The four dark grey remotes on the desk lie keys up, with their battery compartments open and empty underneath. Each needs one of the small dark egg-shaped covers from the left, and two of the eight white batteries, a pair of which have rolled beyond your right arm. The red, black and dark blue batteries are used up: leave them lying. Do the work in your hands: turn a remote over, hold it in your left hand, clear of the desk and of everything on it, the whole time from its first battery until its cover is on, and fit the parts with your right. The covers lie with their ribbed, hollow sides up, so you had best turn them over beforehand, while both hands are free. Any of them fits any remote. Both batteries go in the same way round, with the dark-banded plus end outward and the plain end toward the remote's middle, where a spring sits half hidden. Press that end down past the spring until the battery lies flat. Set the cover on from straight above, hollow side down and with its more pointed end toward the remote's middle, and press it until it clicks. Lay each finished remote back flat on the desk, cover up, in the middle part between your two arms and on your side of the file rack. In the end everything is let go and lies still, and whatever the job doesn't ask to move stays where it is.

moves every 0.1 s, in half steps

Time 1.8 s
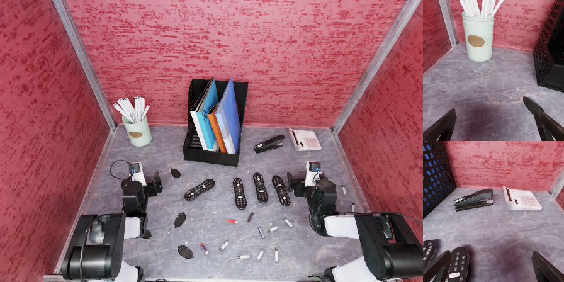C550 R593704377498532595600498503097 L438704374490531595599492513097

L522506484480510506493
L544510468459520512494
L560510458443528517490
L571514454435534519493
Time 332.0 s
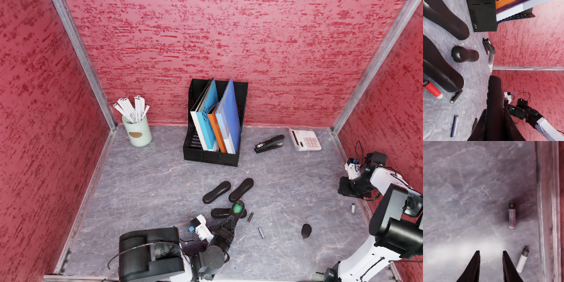C550 R639719364502596529599503485026 L522703329546512588508401509020

R563516548518480492500 L500506500493500492490
R548504543518484494500 L500508500
R539496537516488493500 L500508500
R528496531513492495500 L500508500
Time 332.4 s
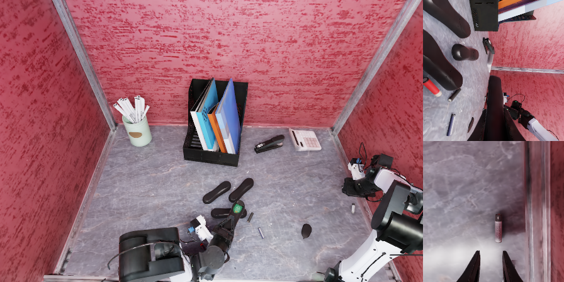C550 R644721367502594533600501491026 L522703329546512588504401511020

R521496527509494496500 L500508500
R517498524509496498500 L500508500
R516498522506496499500 L500508500
R516498522506496499500 L498508500
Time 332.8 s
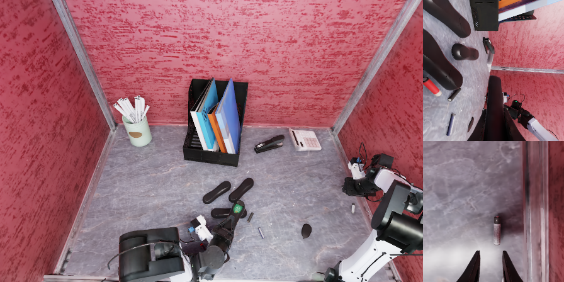C550 R645721368502594534600500492026 L522703329546512588504401511020

R516498520506496499500 L498506500
R513498515506498499500 L498506500
R509498508 L498506500
R503498505 L498506500
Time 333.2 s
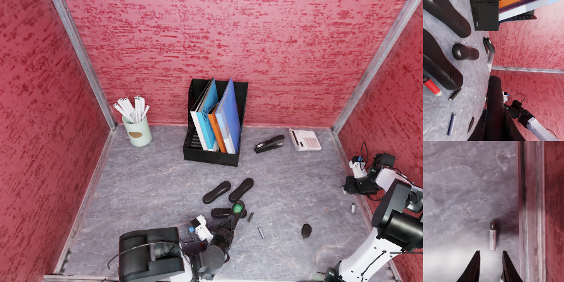C550 R646721370502593537600500493026 L522703329546512588505401511020

L498506500
L498504500
L498504500
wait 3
R502524498
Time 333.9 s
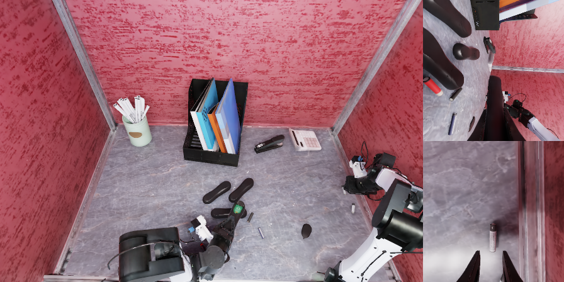C550 R646721370502593537600500493026 L522703329547513588505401512020

R505550497500504500500
R503556495
R496554489
R496534491
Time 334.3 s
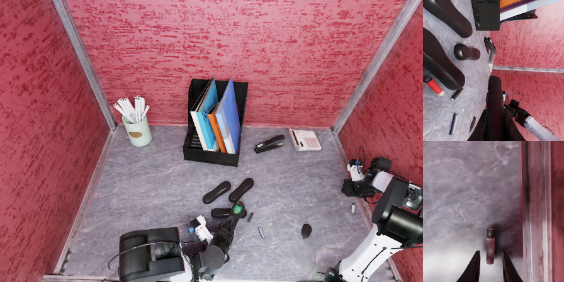C550 R647728370502593537600500493026 L522704329547513588506401512020

R499518494
R497514493
R494514489
R493516486495502503494
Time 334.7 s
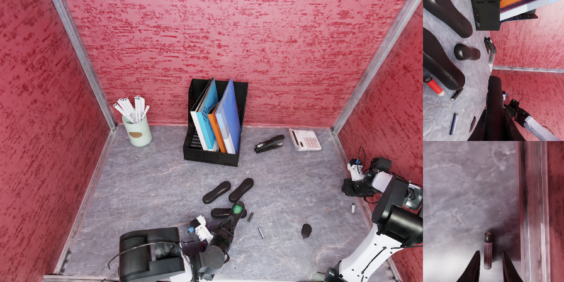C550 R648728372504592539600499493026 L522704329547513588506401512020

R491516484493502503494
R491516484493502503500
R493514486495502503500
R494510489
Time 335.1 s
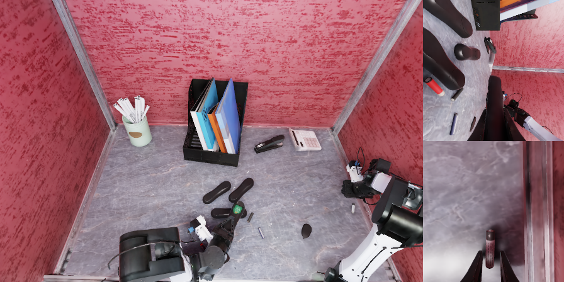C550 R647729370503592538600500493021 L522704329547513588506401512020

R497506495
R500502498498502500479
R502500500500502500479
R502500500500502500491
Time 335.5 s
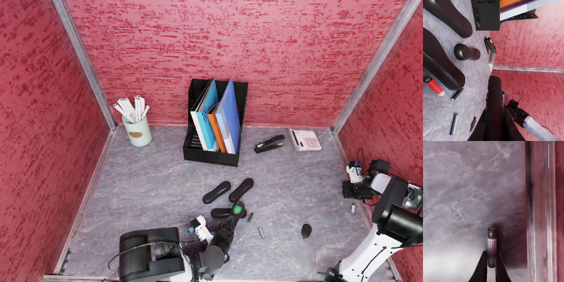C550 R647730370502593537600501492009 L522704329547513588506401512020

R500498500500500498491
R500500500500500498491
R500488500
R500476500
R500456498
R500436498
